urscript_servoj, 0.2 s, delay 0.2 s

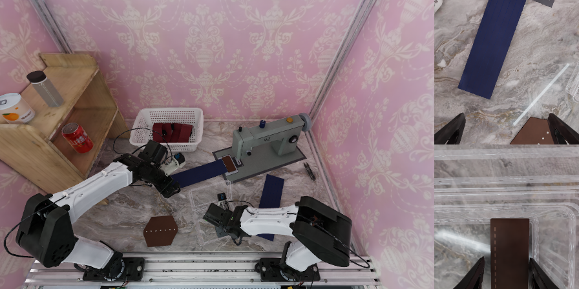R joints 64 86 36 -26 16 47, 156 -90 19, 35 9 -93, 26 -97 1, 52. L joints -28 85 61 -44 9 19, 281 131 132, 26 -31 -91, -75 -66 1, 94. Camera -128 -55 867, 63 0 -77, 0 -100 0
servoj([1.1228, 1.4985, 0.6283, -0.4473, 0.2828, 0.8170]) # right
rq_move(115) # right
servoj([-0.4827, 1.4864, 1.0610, -0.7718, 0.1537, 0.3384]) # left
rq_move(1) # left

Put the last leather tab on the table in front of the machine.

servoj([1.1227, 1.4918, 0.6205, -0.4432, 0.2806, 0.8094]) # right
rq_move(129) # right
rq_move(0) # left
